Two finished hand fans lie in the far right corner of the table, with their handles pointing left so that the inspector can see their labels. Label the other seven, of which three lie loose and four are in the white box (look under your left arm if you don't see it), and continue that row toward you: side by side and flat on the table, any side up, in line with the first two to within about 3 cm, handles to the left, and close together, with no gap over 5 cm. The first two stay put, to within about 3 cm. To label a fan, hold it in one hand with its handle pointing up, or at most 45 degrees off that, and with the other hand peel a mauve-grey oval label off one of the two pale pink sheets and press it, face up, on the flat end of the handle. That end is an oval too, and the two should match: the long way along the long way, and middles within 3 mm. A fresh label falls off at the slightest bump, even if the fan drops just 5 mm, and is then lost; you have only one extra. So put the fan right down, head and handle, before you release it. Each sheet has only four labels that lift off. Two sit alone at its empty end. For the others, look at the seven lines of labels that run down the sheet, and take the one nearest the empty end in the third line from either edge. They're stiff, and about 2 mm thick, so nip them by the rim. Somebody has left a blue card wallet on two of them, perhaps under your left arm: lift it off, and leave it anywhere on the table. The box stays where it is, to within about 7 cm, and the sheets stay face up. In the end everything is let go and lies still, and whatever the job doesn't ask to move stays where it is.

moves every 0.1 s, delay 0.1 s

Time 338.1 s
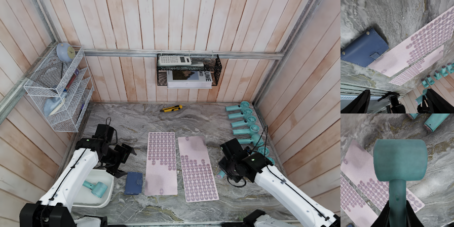C550 R570692331504593537567525430022 L461688334545588515541464584081

R544514498502521491490 L452518466490497521500
R541514498502520491490 L456517467490498520500
R542514497502520490490 L455517466489498520500
R543514497502521490490 L454517465489498521500
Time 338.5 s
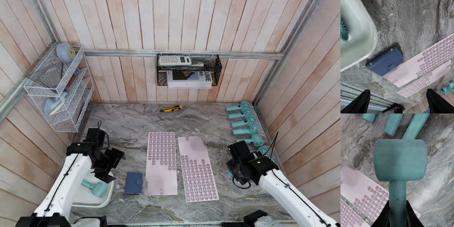C550 R580694330514592538554525420022 L449690329530594516541472587081

R541513497502519490490 L456516466489498519500
R544513496502520490490 L455516465490497520500
R545513496502521490490 L454517466492497521500
R541512497502519491490 L460517468492498519500
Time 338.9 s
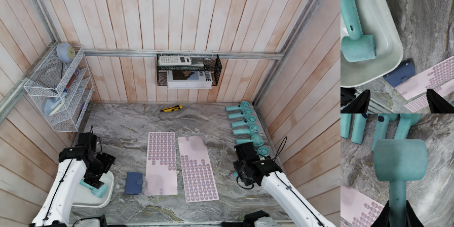C550 R591697330524590536540525412022 L437692324514598516540480589081

R544513496502521490490 L466520472497498517500
R547514495502522490490 L471522478502499516500
R540512495501519490490 L478520482501499513500
R540515494499519490490 L484517488503500510500
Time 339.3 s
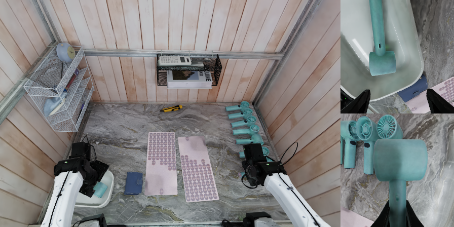C550 R602699329535588533523526406022 L428697317500598519539482590081

R539517495498518490490 L489515494503500508500
R539519494497518491490 L491516493503500507500
R532522494494514492490 L493513493501500506500
R522522496492509493490 L493511494500500505500
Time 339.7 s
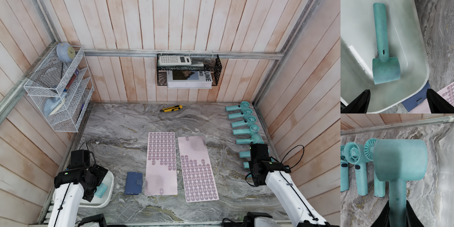C550 R611702329543586527509526404022 L427699317496596527539476589081

R516524496491507494490 L493511493498500505500
R514522495491506494490 L494512491497500505500
R514518494493506494490 L494511490496500504500
R513512493494505494490 L494510490496500504500
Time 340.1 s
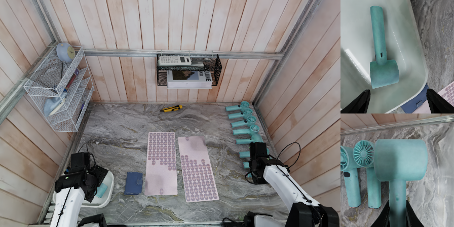C550 R613708330545587520505520402022 L426700318494595532540473588081

R512511492494504494490 L495509491495500504500
R511513492493504495490 L495509490494499503500
R510515491492504495490 L495509490494499503500
R510515492491504495490 L496508490494499503500
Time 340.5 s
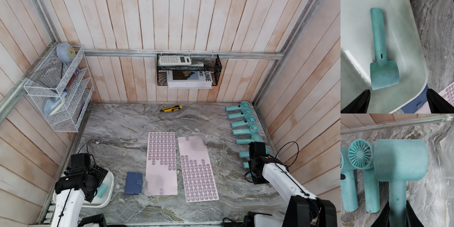C550 R614710331545588517504517402022 L426701317493594532540473587081

R510511492493503495490 L497506492495500502500
R510507493494503495490 L498504494497500501500
R510504494496503494490 L500502496
R510504493496503494490 L500502497
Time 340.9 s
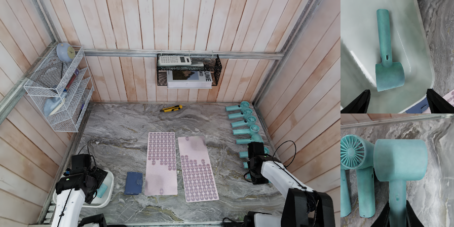C550 R614712330544588514504514401022 L425702316491595530541476588081

R510504493496503494490
R509504493496503494490
R508503493496503495490
R506502494497502497490
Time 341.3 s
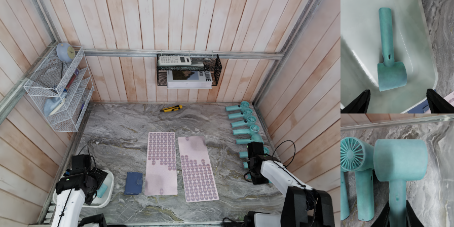C550 R615713330547588512504512401022 L425703315491595529541477589081

R504501495
R502501496
R500502497
R499502498
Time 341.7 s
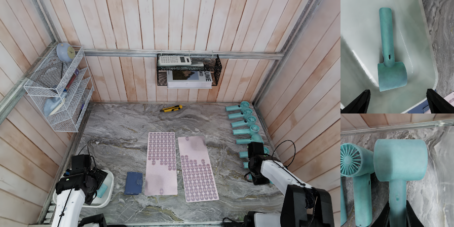C550 R617713329549586511502511401022 L425703315491595528540478589081

R499502498
R499502498
R499502498
R499502498
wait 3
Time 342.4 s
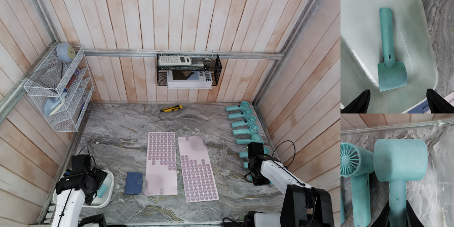C550 R617713329549586510502510401022 L425703315491595529540477589081

hold
R499503502499500500490
R499505504498500500490
R499506504
R499505507498500500490
R500503509498500500490
R500503510
